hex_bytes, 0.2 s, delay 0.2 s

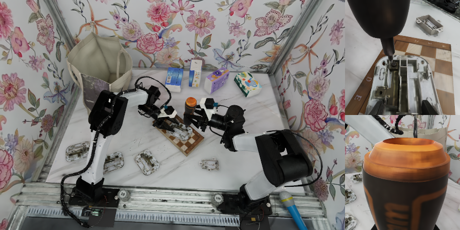R 69 665 458, -93 -1 37, 37 -2 93, 40. L 11 811 474, 80 43 -42, -47 0 -88, 42. Camera 859, 0 83 55, 100 0 0

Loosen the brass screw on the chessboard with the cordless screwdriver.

83D8B87A25D97FC813FFF800800800800800800ADC
